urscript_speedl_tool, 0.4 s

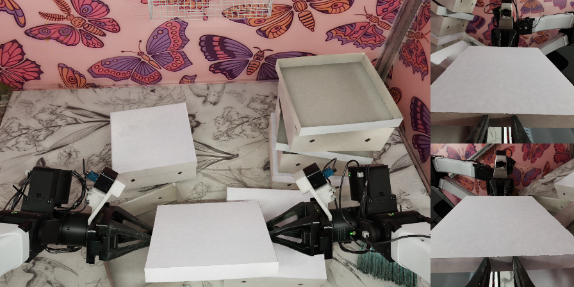R 111 615 297, -99 11 -5, 2 53 85, 27. L -112 621 289, 99 12 -4, 4 -56 -83, 27. Camera 803, 1 78 62, 100 -1 0

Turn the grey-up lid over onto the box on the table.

speedl(in_tool([-0.015, 0.052, 0.039, -0.19, -0.43, -0.94]), a=5) # right
rq_move(180) # right
speedl(in_tool([-0.040, -0.028, -0.028, 0.27, -0.47, 0.83]), a=5) # left
rq_move(180) # left
